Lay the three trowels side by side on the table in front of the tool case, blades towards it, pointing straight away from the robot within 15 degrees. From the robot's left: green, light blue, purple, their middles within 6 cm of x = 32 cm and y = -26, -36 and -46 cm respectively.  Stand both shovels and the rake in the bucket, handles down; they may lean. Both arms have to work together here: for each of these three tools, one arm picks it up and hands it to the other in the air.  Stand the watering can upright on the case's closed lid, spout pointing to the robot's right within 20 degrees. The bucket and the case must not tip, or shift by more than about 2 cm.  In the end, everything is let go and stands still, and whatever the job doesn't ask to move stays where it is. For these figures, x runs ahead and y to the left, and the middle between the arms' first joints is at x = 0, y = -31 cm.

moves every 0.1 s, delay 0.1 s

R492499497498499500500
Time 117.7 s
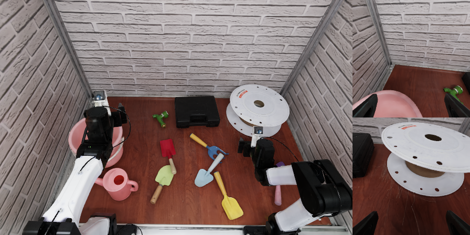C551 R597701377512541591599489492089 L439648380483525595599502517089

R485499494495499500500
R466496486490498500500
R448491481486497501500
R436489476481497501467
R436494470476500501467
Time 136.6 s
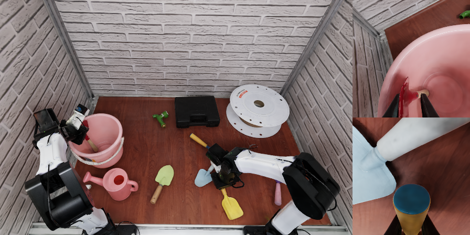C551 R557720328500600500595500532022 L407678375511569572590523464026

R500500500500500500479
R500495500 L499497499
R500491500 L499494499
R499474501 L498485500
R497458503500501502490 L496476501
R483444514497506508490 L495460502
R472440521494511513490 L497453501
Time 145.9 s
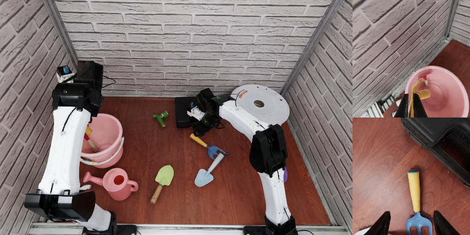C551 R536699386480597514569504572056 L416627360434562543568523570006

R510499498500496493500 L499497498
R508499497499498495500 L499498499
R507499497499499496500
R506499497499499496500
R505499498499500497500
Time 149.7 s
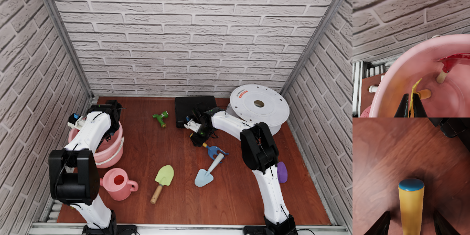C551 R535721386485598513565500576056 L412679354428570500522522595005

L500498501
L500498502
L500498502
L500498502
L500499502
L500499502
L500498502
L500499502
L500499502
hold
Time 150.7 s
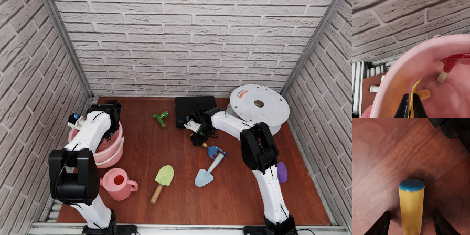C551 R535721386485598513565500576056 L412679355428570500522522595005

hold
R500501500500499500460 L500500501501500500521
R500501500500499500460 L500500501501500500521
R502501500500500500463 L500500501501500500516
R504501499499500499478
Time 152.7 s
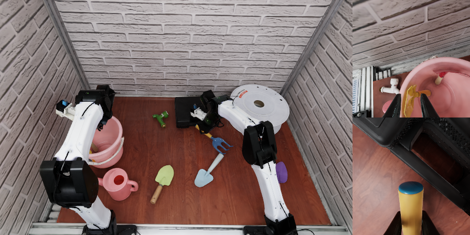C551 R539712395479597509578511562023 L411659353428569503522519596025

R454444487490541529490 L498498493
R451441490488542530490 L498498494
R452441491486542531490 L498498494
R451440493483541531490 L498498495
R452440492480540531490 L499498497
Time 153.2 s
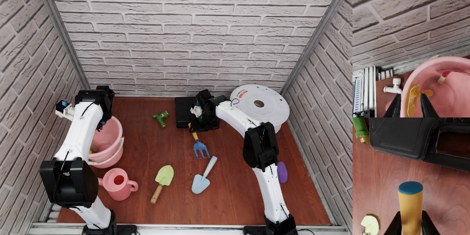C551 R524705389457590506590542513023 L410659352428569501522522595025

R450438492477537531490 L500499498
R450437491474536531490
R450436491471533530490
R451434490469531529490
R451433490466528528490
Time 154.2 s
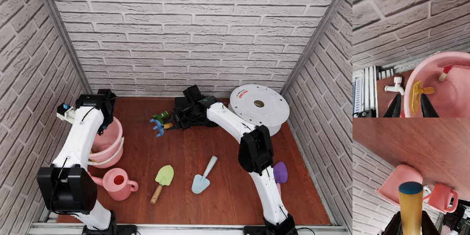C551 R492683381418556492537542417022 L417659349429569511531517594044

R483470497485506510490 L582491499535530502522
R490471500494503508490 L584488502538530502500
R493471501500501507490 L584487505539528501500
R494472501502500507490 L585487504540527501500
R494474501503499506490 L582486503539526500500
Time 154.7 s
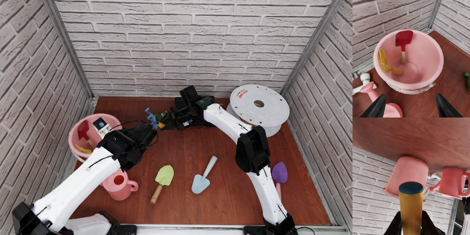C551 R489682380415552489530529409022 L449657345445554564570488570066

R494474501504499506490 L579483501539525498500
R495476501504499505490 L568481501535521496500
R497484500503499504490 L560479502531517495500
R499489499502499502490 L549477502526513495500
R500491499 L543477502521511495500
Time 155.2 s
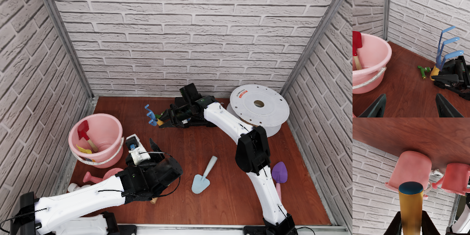C551 R487678380413549489529532410022 L476657343474523594590471532066

R500492499 L534477501516508495500
R501493499 L527478501513506494500
R501494499 L518481501509504494500
R501494499 L513486501506503496500
R501494499 L510491501503502497500
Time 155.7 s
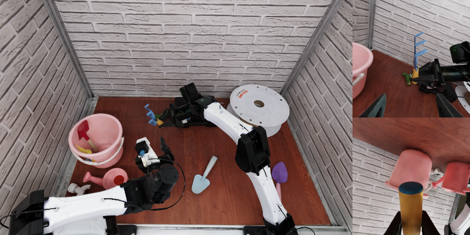C551 R487677380413548489529532410022 L485653343482507598592465519066

R501495499 L509495500502502498500
R501495499 L509498500501502498500
R501495500 L509499500501503498500
R501497500 L508500500
L505499500
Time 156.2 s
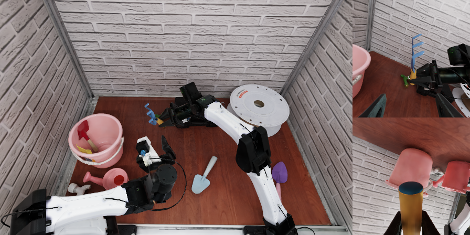C551 R487676380413548489529533410022 L486651343483505598591463518066

R501502500 L504500500
R500503500 L503501500
R500503500 L502502500
R500502500 L501502500
R500502500
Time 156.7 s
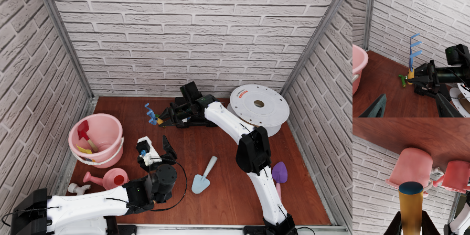C551 R487675380413548489529533410022 L487651343484505599591462516066

R500502500
R500502500
R500502500
R500502500
R500502500
R500502500
R500502500
R500502500
R500502500
R500502500
R501502500
R500502501
R500501501
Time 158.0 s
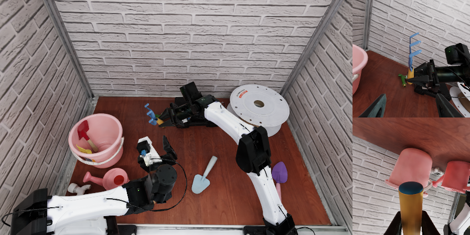C551 R487676380413548489529533410022 L487652343485505599591463516066

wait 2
L499500505
L498500510
L497501524
L495503537500500499500
L496504546500501498500
L499502549500503497500
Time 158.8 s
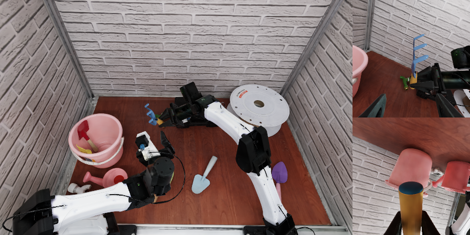C551 R487676380413548489529533410022 L484653350481506598591463520066

L502498547501505497500
L504492546503505496500
L506487539504505495474
L506485534505505496474
L506483524505504496486
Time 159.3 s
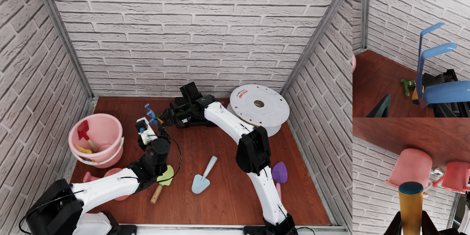C551 R487676380413548489529533410022 L482658367482510598591464520047

L505483517505503497500
L505484511504502497460
L503485508504501497460
L501486507504500498483
L498488506503499499491
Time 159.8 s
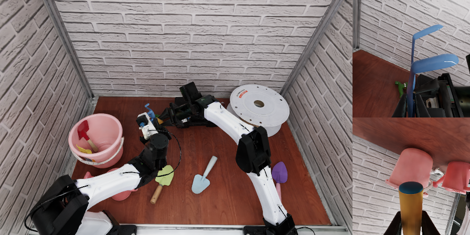C551 R487676380413548490529534411023 L484657371486509599591461516010

L499489506503499499491
L498489506503499499491
R502501499499500500534 L498489506503499499491
R501501498499500500534 L498489505
R500502497499500500528 L498491503
R500502497 L502494500
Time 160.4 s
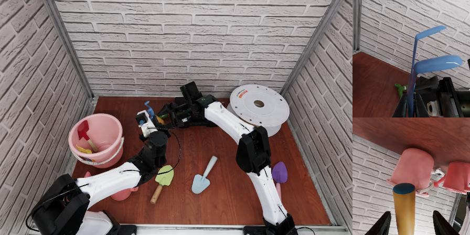C551 R487675381413547490529535411055 L483655372485508599591461516009

R500501497 L502499498
R500498498 L502500498
R500497499 L502500498
R505494499 L499500498
R511491500 L496500498
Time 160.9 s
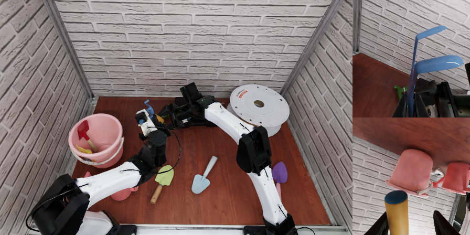C551 R487676380413548490529534410055 L483654373485507599590461516009

R526486501501499499500 L485493498499501501492
R538483503503498499500 L475487497498503502492
R542489499512493496500 L454474498494507506492
R541497495521489494500 L439467498491510510492
R532510487530483490500 L435468498486516514492
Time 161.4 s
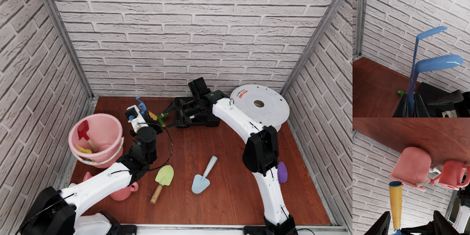C551 R497669381413548491531540414056 L472647373485506599591461516009

R527520483536479488500 L440472499482522516492
R523524484540475486500 L444487499478527519492
R523525485542473485500 L448500499474531519492
R522523486543470485500 L452512497474533517492
R522522485542468484500 L457517498475534515492
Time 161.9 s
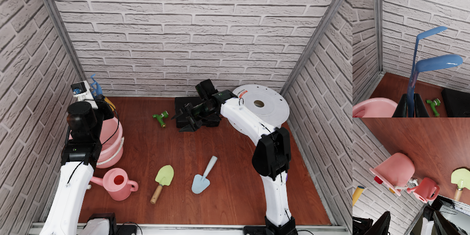C551 R507673374422562493556565448056 L434628374491517598597481513009

R522521487541466484500 L476520496479532510492
R523521487540465483500 L492518495484528506492
R524523487538464482500 L510513493491522503492
R525523487536463482500 L516508492495516501492
R524521488534461482500 L513505493498510499492
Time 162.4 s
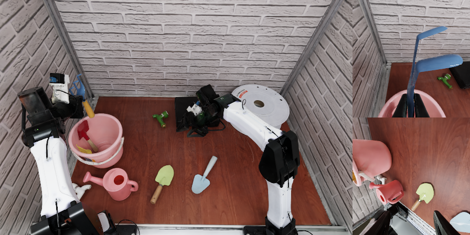C551 R514678368436576497576564508056 L419632375511538592599494491009

R524521488533460481500 L509502495499506499492
R524520488531458481500 L505500496500504499492
R525521487529457480500 L504500496500503498492
R525520488527456480500 L503499497
R526520488525456479500 L502499498
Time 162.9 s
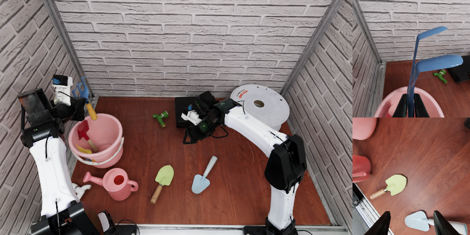C551 R521683361454589501565533569056 L421633374517539591599493485009

R525519487523455479500 L502499499
R525519487522454479500
R526518487520454479500
R526518488518453478500
R526517489516453478500
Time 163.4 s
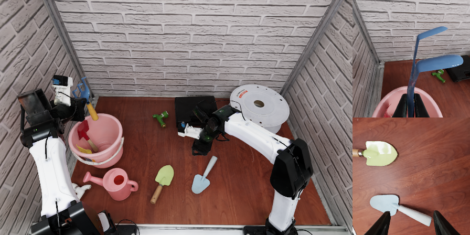C551 R528688355470595505526503596056 L422633374518539590598492484009

R526517488514452477500
R526518487512452476500
R526517487511452476500
R526516487509452475500
R527515488508452475500
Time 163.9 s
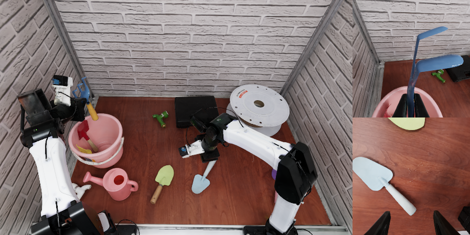C551 R535693349491599510462487592056 L422633374518539590598492484009

R526514489506453475500
R525514490504455476500
R521511493503464479500
R518509495502472483500
R514506499501482488500
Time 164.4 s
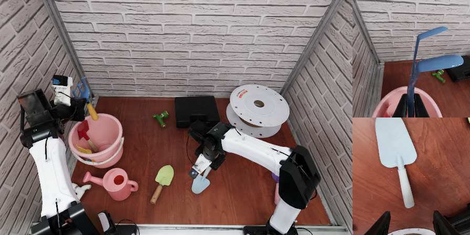C551 R540697344506599516421495561056 L422633373518538591598492484009

R511504500500490491500
R508504500500495493500
R508504500500497494500
R507504499499498494500
R507504498499499495500
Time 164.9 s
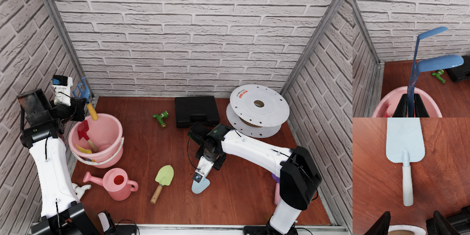C551 R541697345507598518416496555056 L422633373518538591598492484009

R507504498499499495500
R506504497498499496500
R504505497498500497500
R503505497498500498500
R502504498
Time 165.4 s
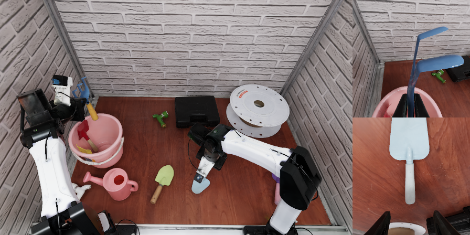C551 R543697345510598518416499554056 L422633373518538591598492484009

R501504499
R500504499
R500503500
hold
hold
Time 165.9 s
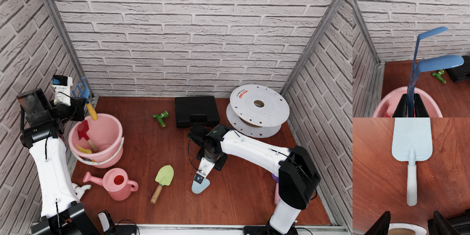C551 R543698344511598517416501554056 L422632374518538591598492484009

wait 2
R499506501 L499505500499497500492
R500511501 L499509501498494500492
R500526502 L498521502495485498492
R499537504 L497531503493478497492
R498543507 L495540504491472496492
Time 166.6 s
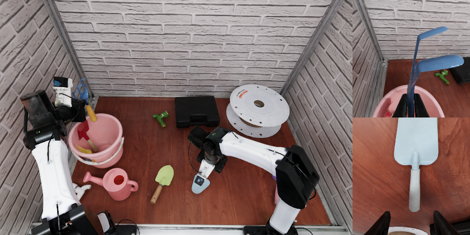C551 R544703343513598515416503554056 L421636374510541591599492492009

R497543511503501502500 L488543505491466496492
R495534515504501504500 L484543505491462497492
R494526516505500504500 L481543504491460497492
R494515515505500504500 L480543503491459498492
R496509513504500504500 L478546504490458497492
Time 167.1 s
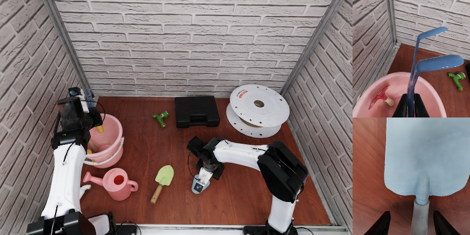C551 R545720343514598515415504553056 L422653376478553582594489532009

R497503510503501503500 L480551502490460497492
R498501508502501502500 L481553499491463498492
R499500506 L484551496493471499492
R499500505 L487552494495478500492
R499499505 L491546495497486501492
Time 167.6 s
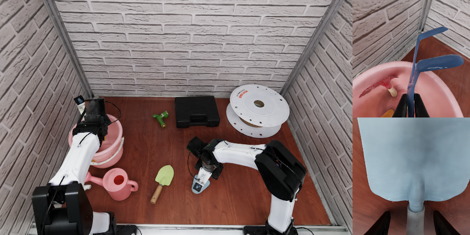C551 R544721344513598516415502553056 L417672377453563562575491566009

R499499505 L495540497498492502492
R500499505 L497527500500495502492
R500499504 L498518501500497502492
R499499503 L499511501
R498499501 L500509500498499502492
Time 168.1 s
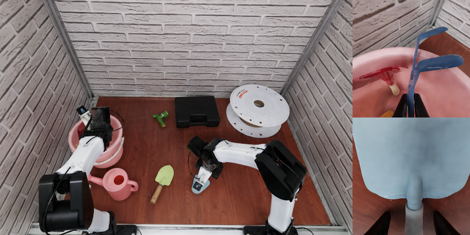C551 R544721345512598517416501554056 L416681377450563560571490570009

R498499501 L500510498497499502492
R498499501 L500511497496499502492
R498499501 L500512496496499502492
R498499501 L500512496495499502492
L501511497496499501492
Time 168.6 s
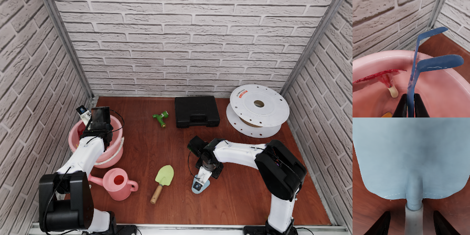C551 R544721345512598517416501554056 L416681377449562560571490570009

L501508498497499501492
L500504497
L500502498
hold
hold
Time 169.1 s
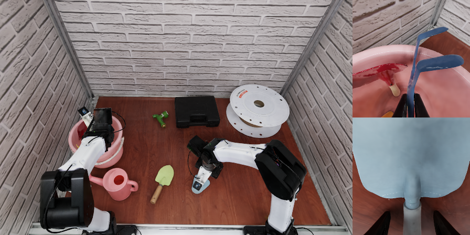C551 R544721346512598517416501554056 L416683377448562558570492571009

hold
hold
hold
hold
hold
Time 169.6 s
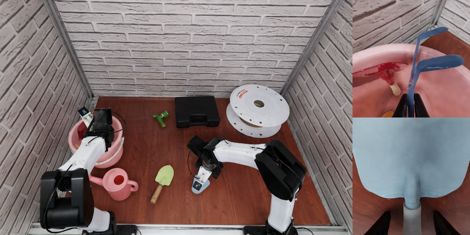C551 R544721346512598517416501554056 L416683376448563558570493571009

R501500500500500500460 L500499500500500500518
R501500500500500500460 L500499500500500500518
R500500500500500500463 L500499500500500500515
R500500500500500500479
R500500500500500500480
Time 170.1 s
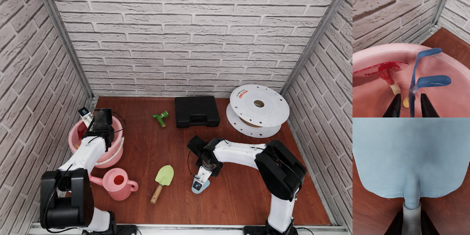C551 R544721346512598517416501554022 L416683376448563558570493571026

R500500500500500500480
R500495500 L502496498
R500489500 L504493496
R500473500500501500490 L510484490
R500457499500503500490 L514474484
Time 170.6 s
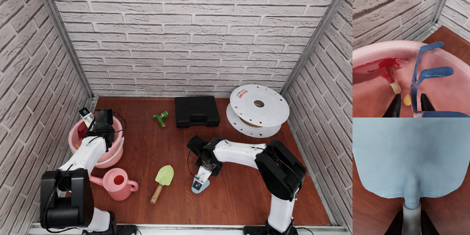C551 R544720346512598517416501554022 L417684375448564557570494571026

R500454499500513501490 L515459481
R501456498501523501490 L514449481503499500500
R502471496500537500490 L510442483
R504484494498546499490 L507441483500497499500
R504495494498552498490 L513458473495493493500
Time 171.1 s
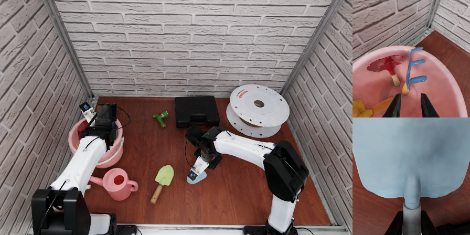C551 R541707349513598516429498570022 L424668371449562560571492570026

R504502493497555498490 L520475462490489488500
R503502492497556498490 L533505445484484480524
R502499493498557498490 L540528433480479474524
R499498493498558499490 L544544425476475470513
R500499493498558499490 L547547421475473468500
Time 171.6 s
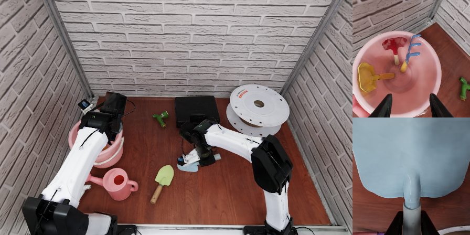C551 R539707350520598504488498599021 L438662357458579545558485580050

R500499493498558499490 L549542421476471467500
R499499493497558499490 L551538422477470466500
R497499494498558500490 L550538423477470467500
R496499494498558500490 L549537423477471467500
R496499494497558499490 L539526437482476473500
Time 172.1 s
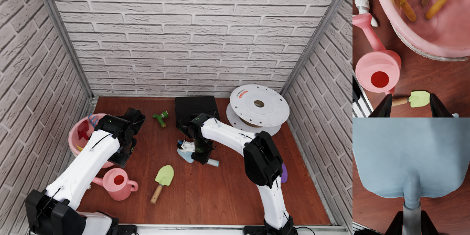C551 R538707351518598492547499588021 L456676336481597517529489595050

R495499495497558500490 L530516451485481479500
R494499496497558500490 L518508469489487487500
R494499496497558499490 L510505478491492492500
R493501497498556499490 L504503484493495496500
R492504498498554500490 L501503485494497498500
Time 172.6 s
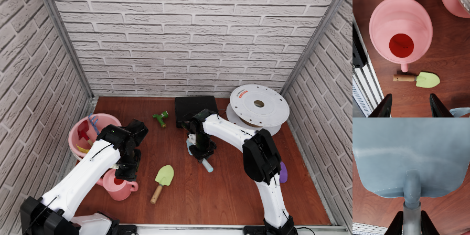C551 R536708351507598482594500535021 L465680324499600505510495599050

R493517498498543500490 L500503486495499499500
R495529498498533500490 L499503486495499499500
R497534498499521500490 L499501488495500499500
R496536500500513500490 L498500491497500499500
R497527501500508501490 L498500495
